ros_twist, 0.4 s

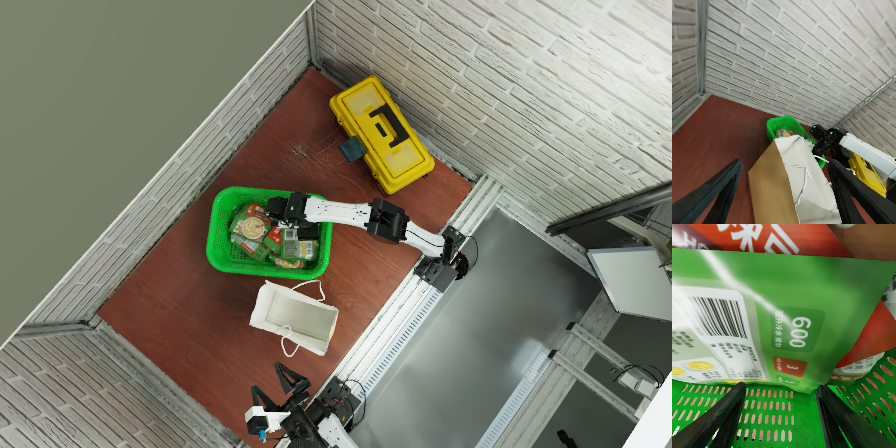R 385 -120 45, -8 -6 -99, 64 -77 0, 69. L 185 258 393, 95 -23 -21, -11 -87 47, 88. Camera 171 26 1443, 11 -14 -98, -78 -62 0

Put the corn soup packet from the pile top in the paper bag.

right_twist: {linear: {x: 0.000, y: -0.002, z: 0.000}, angular: {x: 0.00, y: 0.01, z: 0.00}}
right_gripper: {position: 0.069}
left_twist: {linear: {x: 0.000, y: 0.000, z: 0.000}, angular: {x: 0.00, y: 0.00, z: 0.00}}
left_gripper: {position: 0.088}
